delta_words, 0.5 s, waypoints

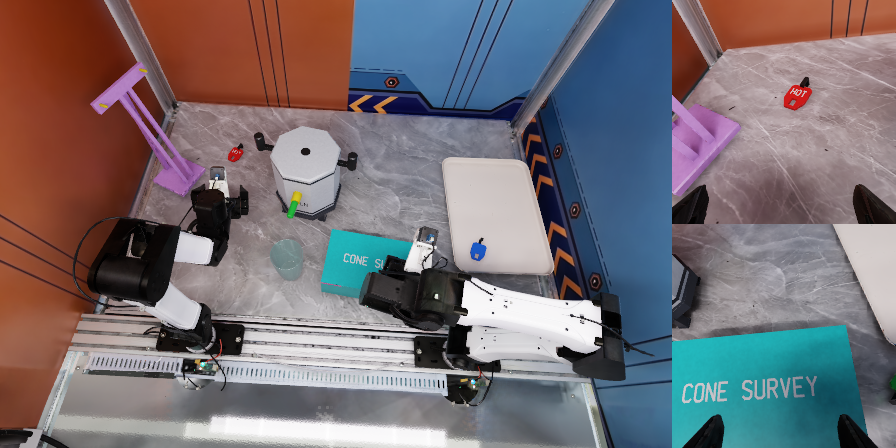R 165 733 284, 8 70 71, 97 13 -23, 69. L -293 831 539, -15 36 92, 98 17 10, 92. Camera 913, 2 89 46, 100 -2 0

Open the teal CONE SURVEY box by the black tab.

R left 66 down 58 near 71 tipnear 12 ccw 4 tipright 5 close 1 L right 0
